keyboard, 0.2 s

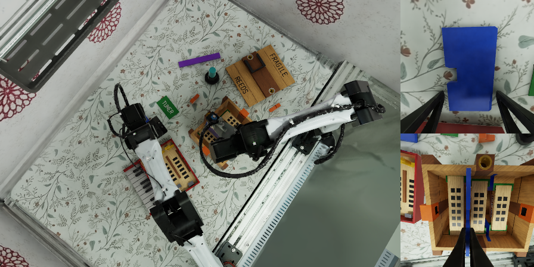R 90 874 138, -19 97 18, 71 1 70, 6. L -196 969 181, -15 97 20, 80 0 60, 89. Camera 985, 0 98 19, 100 0 0

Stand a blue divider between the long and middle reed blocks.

R> f5 x6
